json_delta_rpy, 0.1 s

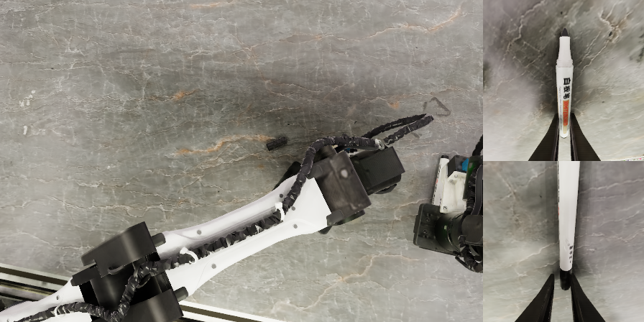R 279 -313 14, 2 -4 -100, -2 -100 4, 23. L 281 -90 13, -3 1 -100, -43 -90 0, 13. Camera 233 9 748, 13 2 -99, 20 -98 1

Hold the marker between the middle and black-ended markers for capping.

{"right": {"position": {"x": 1.1, "y": 0.4, "z": 3.7}, "rotation": {"roll": 0.1, "pitch": -0.8, "yaw": 0.0}}, "left": {"position": {"x": 0.9, "y": -0.7, "z": 6.9}, "rotation": {"roll": -0.8, "pitch": -0.5, "yaw": -0.1}, "grip": 0.00}}
